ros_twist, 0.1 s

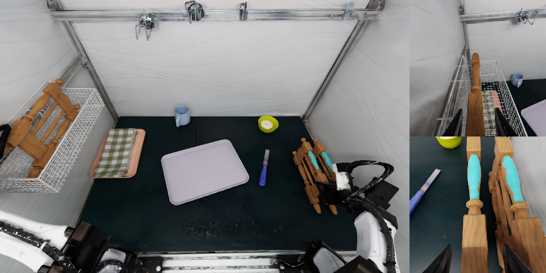R 246 -421 129, 76 -1 -65, 0 -100 1, 58. L 224 523 491, 99 -1 -16, -2 -100 -7, 37. Camera -58 59 795, 64 -1 -77, -2 -100 0

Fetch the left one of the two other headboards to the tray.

right_twist: {linear: {x: 0.000, y: 0.000, z: 0.000}, angular: {x: 0.00, y: 0.00, z: 0.00}}
right_gripper: {position: 0.054}
left_twist: {linear: {x: 0.000, y: 0.000, z: 0.000}, angular: {x: 0.00, y: 0.00, z: 0.00}}
left_gripper: {position: 0.040}
